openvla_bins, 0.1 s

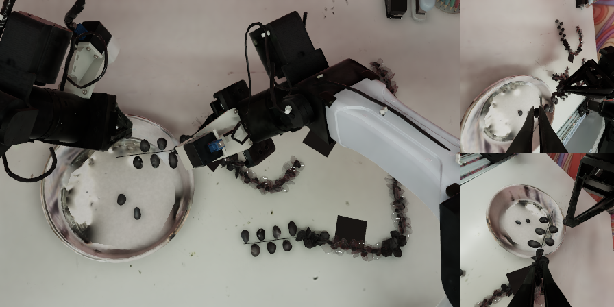R -44 -15 809, -78 30 55, -42 -90 -11, 10. L -140 -35 781, 51 7 86, 85 11 -51, 6. Camera 853, 7 -35 -94

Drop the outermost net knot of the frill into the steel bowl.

128 128 128 128 128 128 0 126 127 125 128 128 126 0
